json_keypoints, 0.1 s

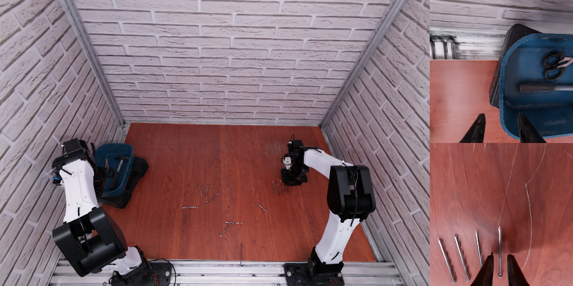R 355 -291 21, 1 -1 -100, -1 -100 1, 14. L 249 483 166, 13 21 -97, 99 2 13, 36. Camera -106 74 887, 63 -2 -78, 0 -100 3
{"right": {"points": [354.1, -289.9, 141.4, 355.1, -274.5, 21.2, 354.9, -308.4, 21.6]}, "left": {"points": [234.2, 457.8, 282.5, 276.9, 483.5, 169.8, 221.6, 482.3, 162.4]}}

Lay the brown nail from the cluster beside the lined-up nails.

{"right": {"points": [350.9, -289.7, 162.2, 348.3, -269.3, 42.2, 348.1, -311.1, 42.3]}, "left": {"points": [234.1, 457.8, 282.6, 276.9, 483.6, 169.9, 221.5, 482.4, 162.5]}}
